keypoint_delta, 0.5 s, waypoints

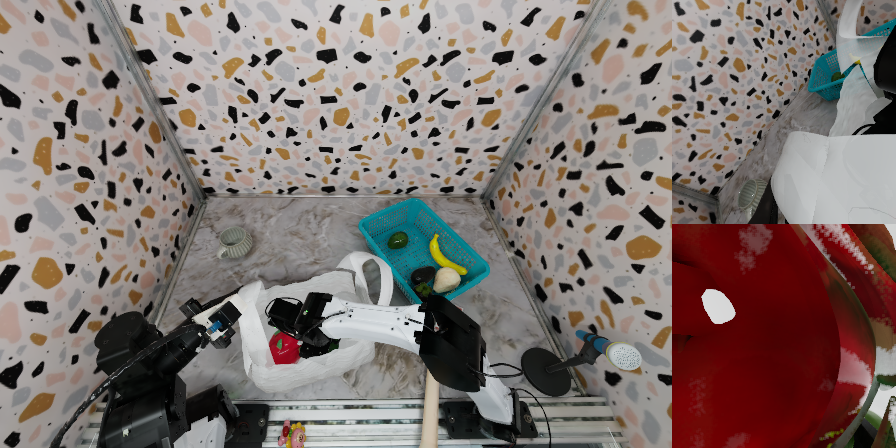R -26 756 233, 5 98 18, 30 -19 94, 74. L -178 493 236, 53 17 83, 62 58 -52, 7. Camera 794, 1 77 64, 100 -1 0

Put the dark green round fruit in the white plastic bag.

R504417510474490460429514481 L500500500496496503504504496
